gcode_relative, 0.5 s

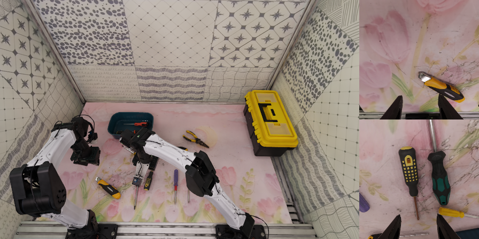R 256 96 84, 3 3 -100, 26 97 3, 50. L 261 349 104, -5 -1 -100, 0 -100 1, 49. Camera -119 -42 902, 63 -1 -78, 0 -100 1

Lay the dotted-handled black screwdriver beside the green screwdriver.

T1 G91 G1 X0.2 Y-0.6 Z-0.1 A0.0 B0.3 C-0.2 S49.8
T2 G91 G1 X0.2 Y0.4 Z0.4 A0.1 B-0.1 C-0.2 S49.0
